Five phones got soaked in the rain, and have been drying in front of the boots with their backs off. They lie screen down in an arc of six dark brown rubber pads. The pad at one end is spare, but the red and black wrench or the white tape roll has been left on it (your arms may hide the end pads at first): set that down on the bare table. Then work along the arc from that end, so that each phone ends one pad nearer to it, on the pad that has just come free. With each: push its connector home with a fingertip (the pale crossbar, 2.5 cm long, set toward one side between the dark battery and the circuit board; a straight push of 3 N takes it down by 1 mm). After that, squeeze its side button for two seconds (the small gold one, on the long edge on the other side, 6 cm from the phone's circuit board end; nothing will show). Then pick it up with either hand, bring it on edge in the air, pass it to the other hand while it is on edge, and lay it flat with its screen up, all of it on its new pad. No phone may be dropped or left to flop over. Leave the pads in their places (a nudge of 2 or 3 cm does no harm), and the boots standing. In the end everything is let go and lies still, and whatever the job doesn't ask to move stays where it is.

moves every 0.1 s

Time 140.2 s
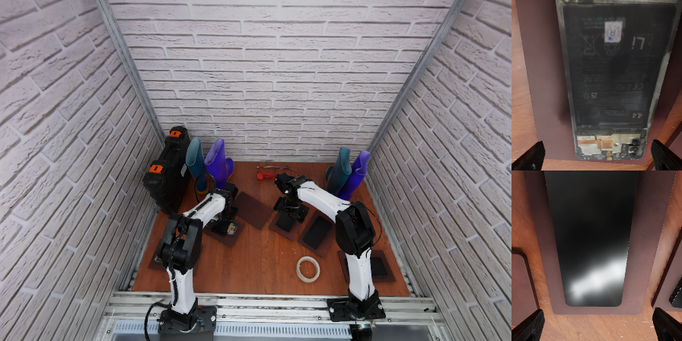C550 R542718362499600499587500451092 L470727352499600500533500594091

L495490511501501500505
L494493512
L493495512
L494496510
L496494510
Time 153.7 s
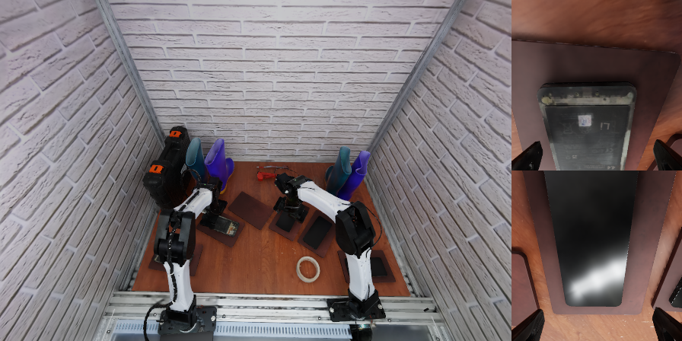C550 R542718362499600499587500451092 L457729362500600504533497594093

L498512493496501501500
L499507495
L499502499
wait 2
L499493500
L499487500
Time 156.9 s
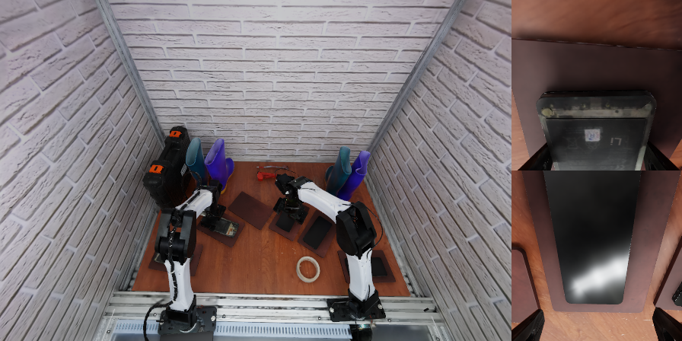C550 R541718361497600498587502451093 L456732359499600499534501594073

R476480502508499523500 L513455505519502485490
R472477505509498527500 L518450509524502482490
R469477507510497528500 L522452514527503480490
R467479507510496529500 L524457515527504479490
R466478507510495529500 L524460515527506479490
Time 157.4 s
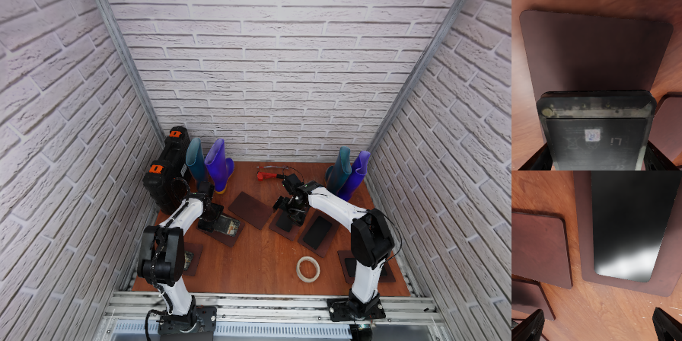C550 R534712359468595505582531452093 L459721356516597519533477592073

R465476508510494530500 L525458518529506478490
R465473509511493531500 L526455520531507478490
R465472508511493531500 L526452520532508478490
R465471507511492531500 L527450521533509478490
R465469508511492531500 L527449521533510478490
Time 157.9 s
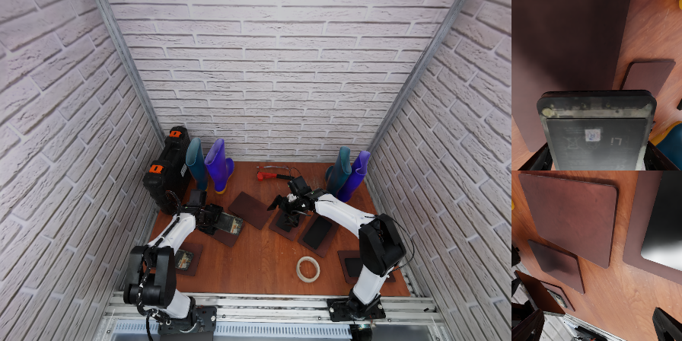C550 R526708358442581508572556459093 L464715356535586537529452583073

R465467508511491531500 L527447521534510479490
R466465507512490531500 L526445520535511479490
R466463506512489531500 L526442519535512479490
R467462505513489531500 L526440519536512479490
R467460504513488531500 L527437518537513479490
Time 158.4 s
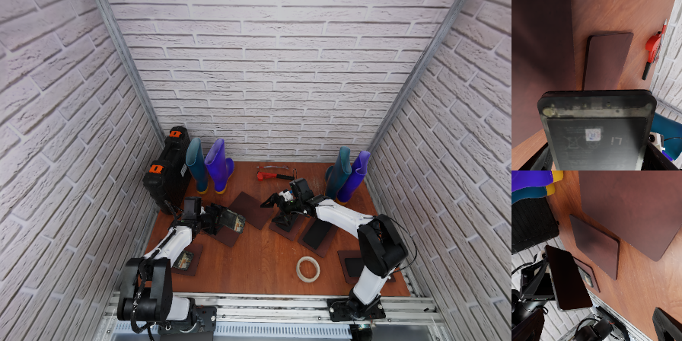C550 R515701358417556506552580470093 L470709358555564554522426564073

R468461503513487531500 L527436515537513479490
R468462502513486531500 L526433514538514480490
R468467502513486530500 L525430512539515480490
R469472500512485528500 L524429510539515481490
R470472497512484526500 L523432508538516482490
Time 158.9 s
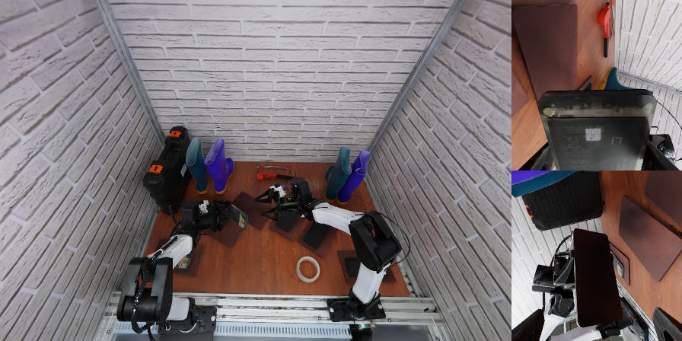C550 R506692360404527500526595483093 L477700361570535562511409539073

R471470494513484525500 L522438505536515484490
R473469493514484524500 L520440502534515486490
R478472495513487520500 L517444499531513489490
R483473496512489516500 L515447497528512492490
R489476497511492512500 L513455494523510494490
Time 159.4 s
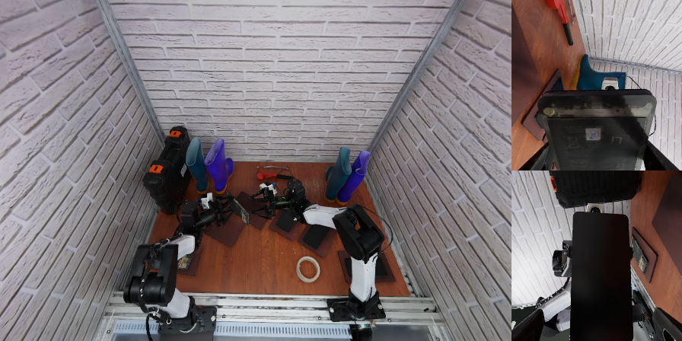C550 R498687359401507488508599491093 L481691364579512560501402518073

R493481498510495509500 L510462494518508496490
R494488498508496506500 L509468494515506497490
R495494499506497505500 L508472494513505498490
R495496499505497504500 L507473494512505498490
R495496499505497504500 L506474495512505498490
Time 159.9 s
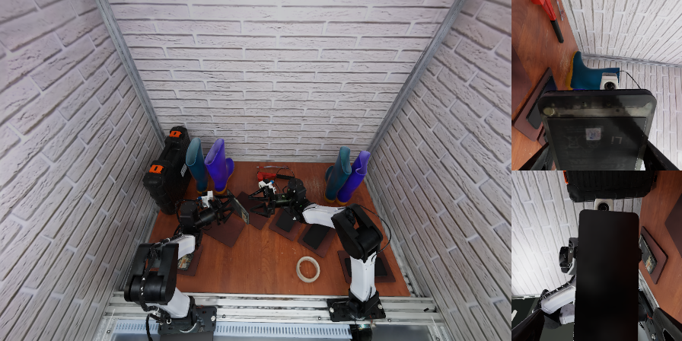C550 R498684359401503486503600495093 L482688364580508559500401513073

R496497499504498503500 L505476496512504498490
R497495499504499502500 L504478497511503499490
R499496500503500501500 L503483498509502499490
R499498501 L502488499506501500490
L501491500504500500490
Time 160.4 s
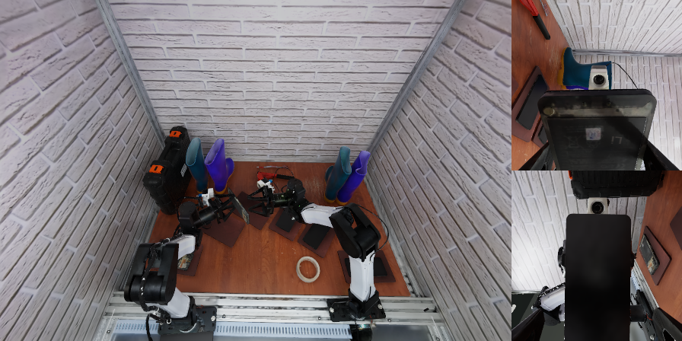C550 R497683359401501484501600498093 L483684363582502557499400505073

L501494500
L500495501
L500497501
L499499502
L499500502
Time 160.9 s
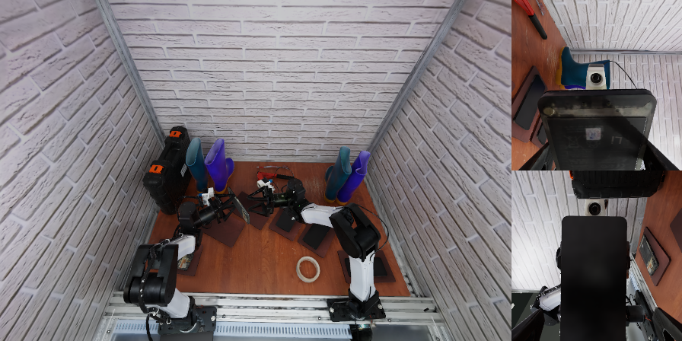C550 R497683359401501484501600500093 L483683363583501556499400503073

L499500502
L499500502
L499500502
hold
hold
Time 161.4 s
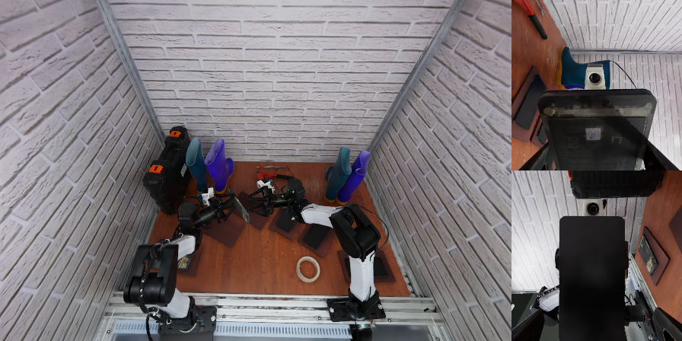C550 R497684359401501484502600499093 L483683363583501556499400503073

hold
R498498499
R495498499500499501500
R489496498499499502500
R485496498
R485499499
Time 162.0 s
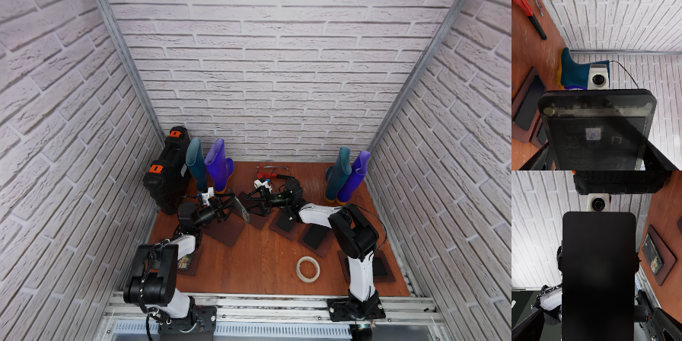C550 R493682357402500482500600500093 L483682363583501556499400503073

R487502500
R489504502
R490504503498502500500
R490505503498502500500
R491505503497502500500
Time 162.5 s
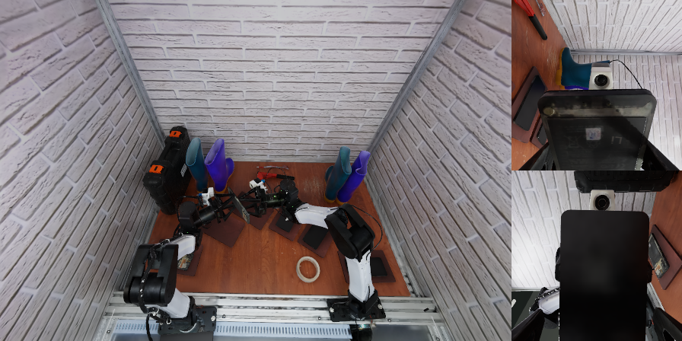C550 R489681356402499482499600500093 L483683363583501556499400503073

R491505503497502500500
R493505503498502500500
R496504504
R498504503
R499504504
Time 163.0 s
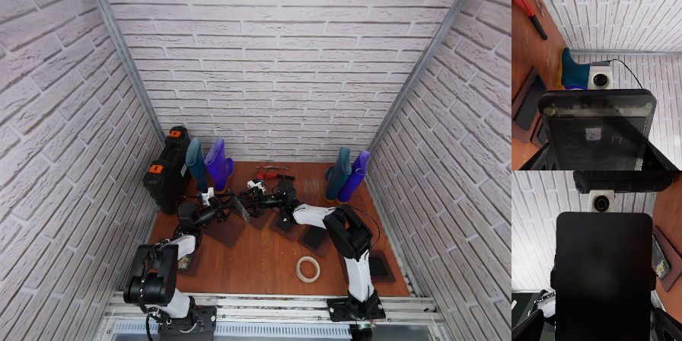C550 R487681356402499482499600500093 L483683363583501556499400503073

R499504504
R499504504
R500504503
R500502502
hold
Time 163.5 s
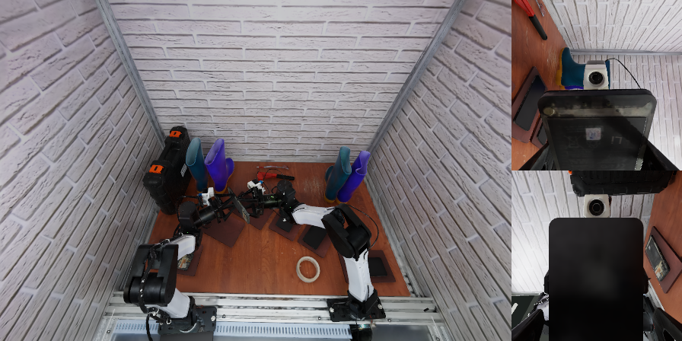C550 R487682357401499483500600498093 L483683363583501556499400503073

hold
hold
hold
hold
hold
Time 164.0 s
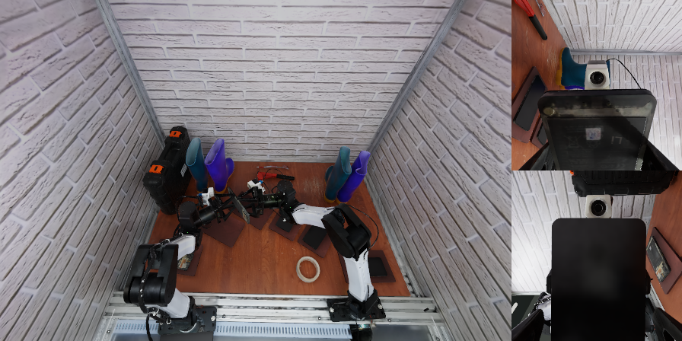C550 R487682357401499483499600498093 L483683363583501556499400503073

R501501500499500500467
R501501500499500500467
R501501500500500500482
R501501500500500499487
R501500500500500499487
R501501500500500500487
R500501500
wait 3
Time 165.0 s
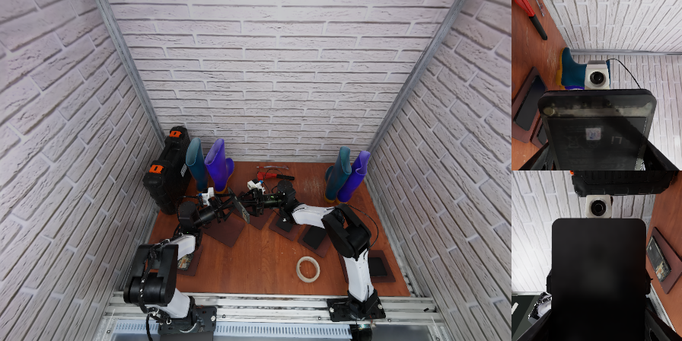C550 R487682357401499483499600498073 L483683363583501556499400503073

L500500500500500500522
L500500500500500500522
L500500500500500500516
R501497499 L500502499
R501496499 L500503499
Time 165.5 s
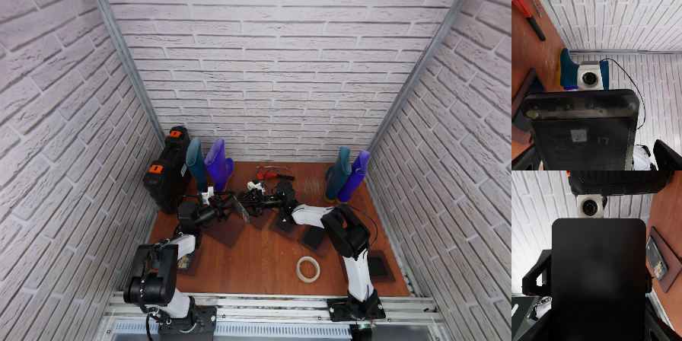C550 R486683357401500483500600497073 L483682363582500557499400502093

R501496499 L500503499
R501496499 L494503494
R501496499 L487503490
R501496499 L479507483494497502500
R500497499 L472512477490495504500
R501499501502500499490 L472517475486493506500
R502501502504501497490 L476525475483493508500
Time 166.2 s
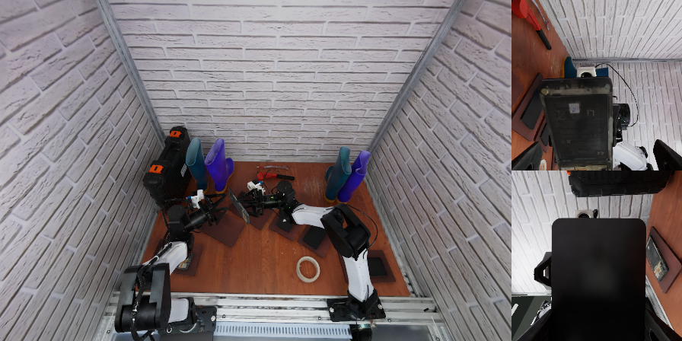C550 R486684357401500483500600498073 L474679358577504563502400503093

R504507506509502493490 L479534477479493508500
R505511509513503490490 L479539478477492508500
R506511513518504487490 L477542478475490508460
R507508516521504486490 L476541478474489509460
R508505518524503484490 L475540476474489510460
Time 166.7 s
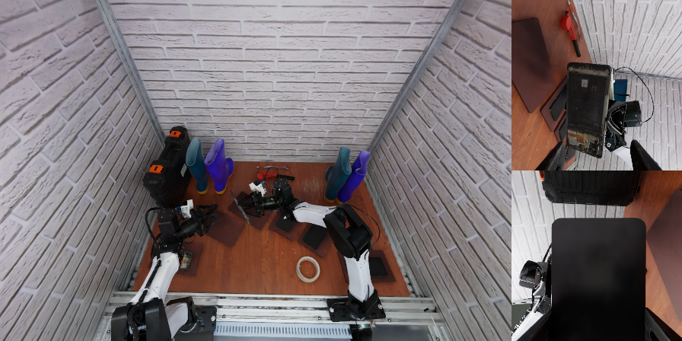C550 R488693360402517489516598511073 L465685351568524570511403522050

R508506516525502483490 L474537476474489511460
R509508514524500481490 L473534475474489513460
R509511513523499480490 L472534473473488513474
R510511512522498479490 L472534471472489514492
R511513512521498479490 L472535469471489514500
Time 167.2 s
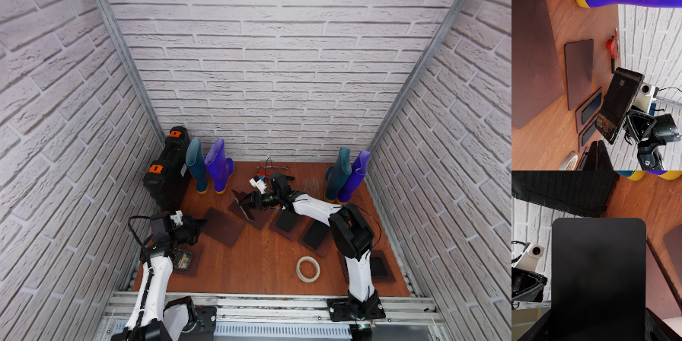C550 R491698367409541498537585536073 L454692344551551570520414547000

R511516511520497478490 L473534468470489514500
R510519511519496477490 L473533467470490514500
R510521512518495476490 L473532466470490514500
R509525511517494476490 L472532466470491514500
R509531508515493475490 L472533465469491513500
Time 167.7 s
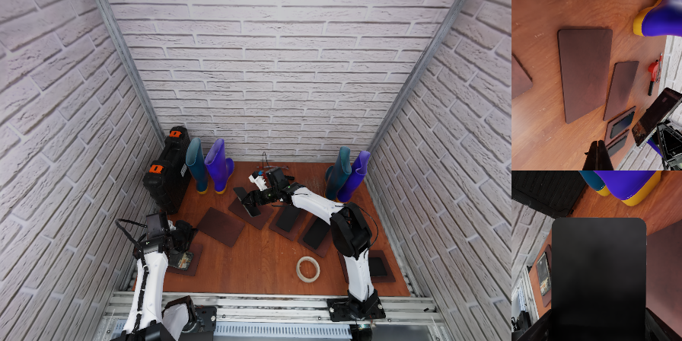C550 R494701373420559509554564555073 L445698336533573559526433569000

R508532505513492474490 L471532464469492513500
R508531506513491474490 L471530463469492513500
R508528506513490475490 L472528463468493513500
R509527507513489475490 L472527462468494513500
R510527507512489475490 L472526462468494513500
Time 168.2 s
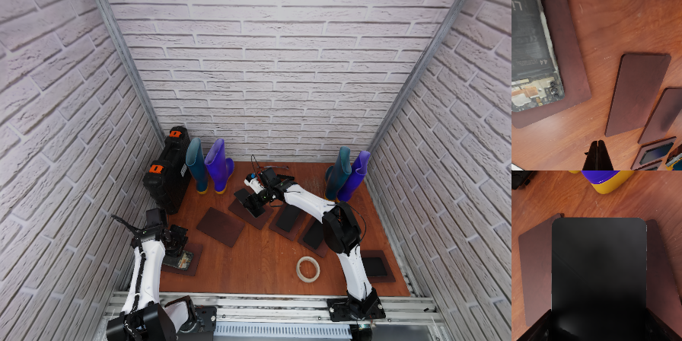C550 R497711378441579517563531571073 L434706327514593534528464589000

R509528506511489474490 L472525461468495512500
R510528505510489475490 L475522462470495511500
R508522501507491481490 L481516467475497508500
R507522498504492485490 L488511472481498505500
R506520498502494489490 L493507476485498503500
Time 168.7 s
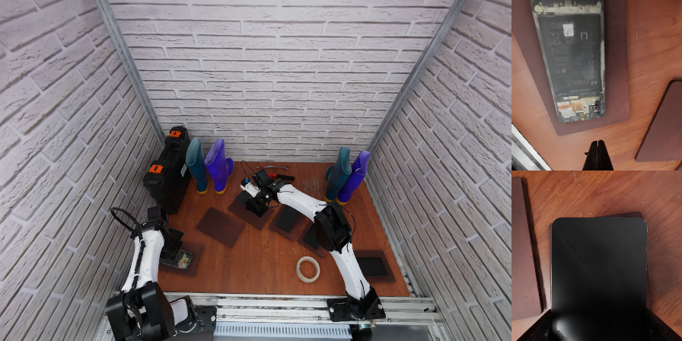C550 R500719382458588523559507580073 L426711321501599513527487595000

R503519499501495491490 L496506479487498501500
R500517498500496493490 L498506481488499500500
R499514497500497495490 L498506482489499500500
R498512497500497496490 L499506482489499500500
R497511497500497496490 L499506482489499499500
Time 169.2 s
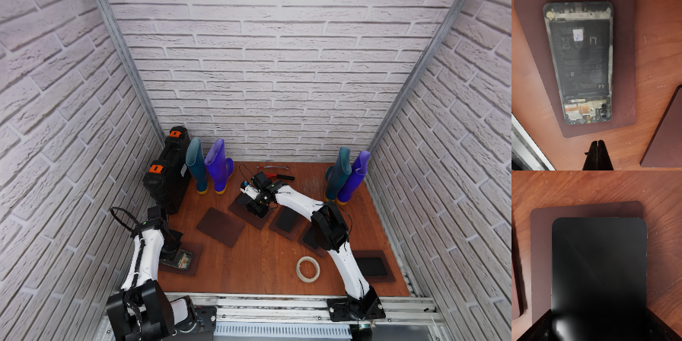C550 R501723382463590524557501582073 L425711320499599510527491596000

R498514497500497496490 L499506482489499499500
R498514496499497496490 L499506482489499499500
R497511496499498497490 L500505483490499499500
R497508496498498498490 L500505483490499499500
R496507496 L501504484490499499500
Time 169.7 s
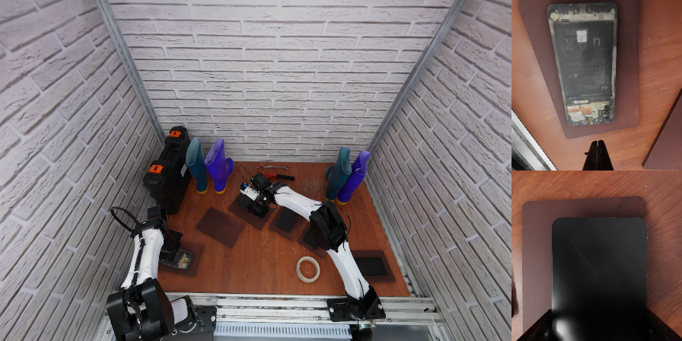C550 R501725383465591525556499583073 L424712319499600508527493596000

R496506495 L501504484490499499500
R496505496 L501504486492499499500
R497503496 L501502489494499499500
R498501496 L501501492497499499500
R500500497 L501501496
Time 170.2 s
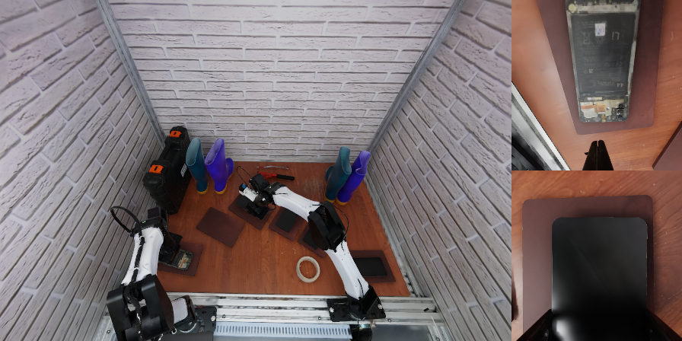C550 R500727382466591524555499584073 L424713316499600501526500597000

R501500497
R500500498
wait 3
R498502499
R496503499
R495506498
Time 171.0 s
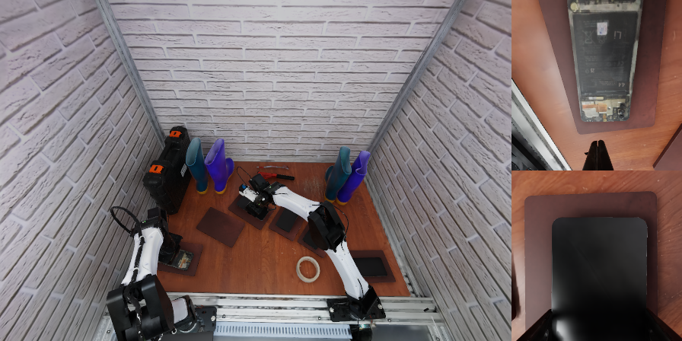C550 R500727381466591523555499584073 L424713315500600500526500597000

R493509498
R494510498
R495510500
R497509502
R499509502
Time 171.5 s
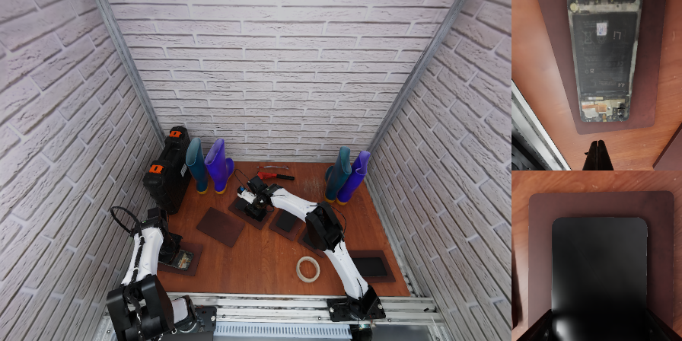C550 R498729380466591522553499585073 L424713315499600500526500597000

R500509502
R501508501
R501508500500502500514
R502508499500502499513
R502508499500502499510
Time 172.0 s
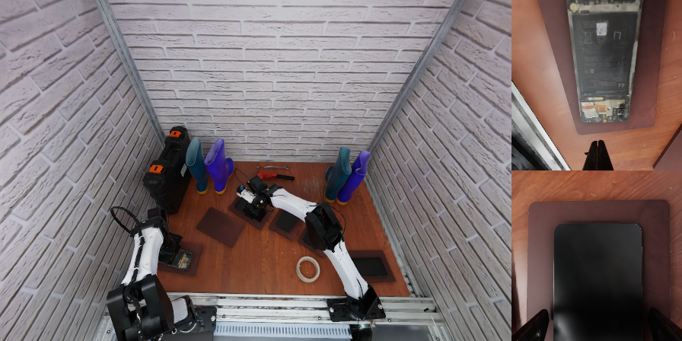C550 R497729381464590524553499585085 L424713315499600500526500597000

R504509497
R505510497498502498500
R506509497498502498500
R507499496499501498508 L500507499
R509491495499501498508 L499514498500499501500
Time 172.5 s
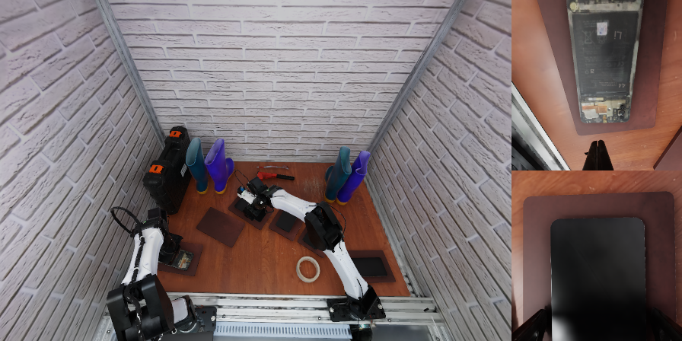C550 R498731381465591524555499584090 L424714315500600500526500597000

R512477493499500499505 L499523497
R513468489 L498526499
R515461488 L496525502502498502500
R512456492 L495522504502498502500
R508463496 L495515506502498502500
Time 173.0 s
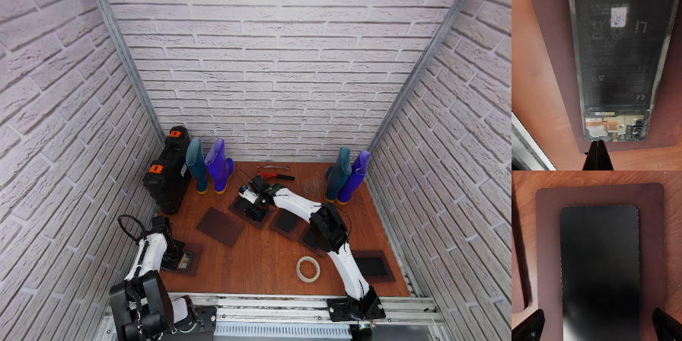C550 R501724378467592522555500583092 L425723313500600500525500597000

R507473498 L495513506
R506483498 L495512505
R505486498 L496514502
R504485499 L497513501
R504485500 L497511501
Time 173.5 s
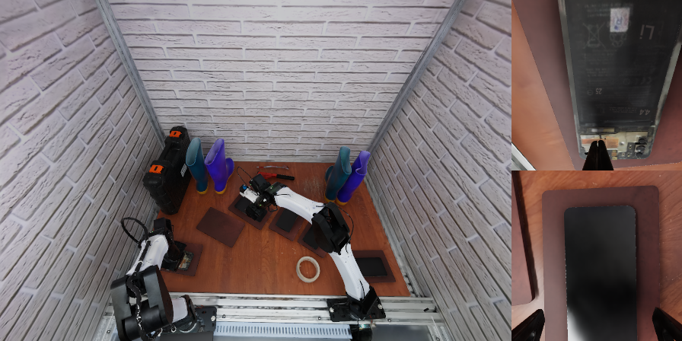C550 R502723377467592522555500583092 L425727313499600501525499597000

R503485500 L497510502
R501487500 L497510502
R500492500 L497510501
L497507501
R501503500 L497505501
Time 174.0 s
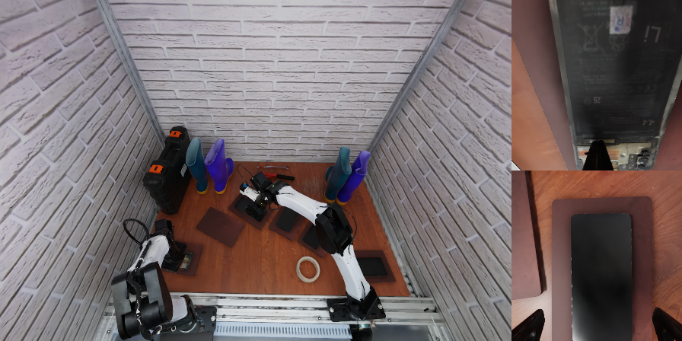C550 R502718377466591523554500584092 L424730314499600501525499597000

R501504500 L498504500
R501503501 L498504499
R500503500 L498504499
R500503500 L498504499
R500503500 L498504499
R500503500 L498503499
R499502500 L498503499
R499502500 L498503499
R499502500 L498503499
R499502500 L498503499
R499502500 L498503499
L498503499
L498503499
R500502501 L498503499
R500502501 L498493499
L498483499
L498479500499500501540
